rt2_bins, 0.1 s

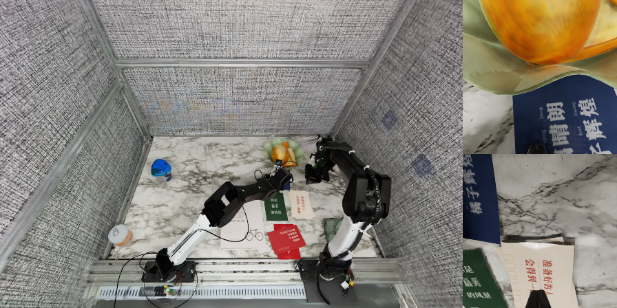R 352 -306 95, 1 19 -98, -20 -96 -19, 0. L 431 -176 15, 73 -29 -62, -32 -95 6, 0. Camera -128 68 889, 64 -1 -77, -1 -100 0

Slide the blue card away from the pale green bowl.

0 128 128 128 128 128 128 255 128 128 128 128 128 128 255
